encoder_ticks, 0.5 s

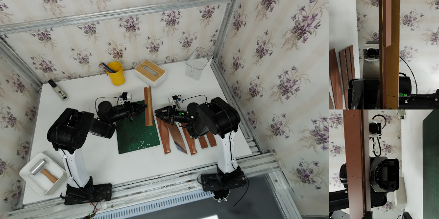R joints 20 123 36 85 -54 91, 331 -29 113, 26 97 -1, -2 -1 -100, 25. L joints -19 119 43 75 56 -90, 361 32 136, 26 -96 -1, 2 -1 100, 4. Camera -96 -36 877, 50 -3 -86, -9 -100 -1
2280,3447,2459,3019,1430,3083,25,1832,3399,2532,2902,2684,1024,4

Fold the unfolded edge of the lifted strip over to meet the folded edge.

2282,3396,2457,2970,1432,3083,26,1832,3399,2532,2902,2684,1024,0
